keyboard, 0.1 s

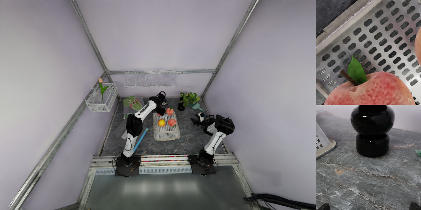R 406 839 522, -60 18 78, 79 2 61, 83. L 28 742 515, 20 96 20, 82 -5 -56, 71. Camera 884, 0 77 64, 100 0 0

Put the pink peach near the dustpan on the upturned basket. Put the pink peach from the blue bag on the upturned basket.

R> a1 x4 L> x16
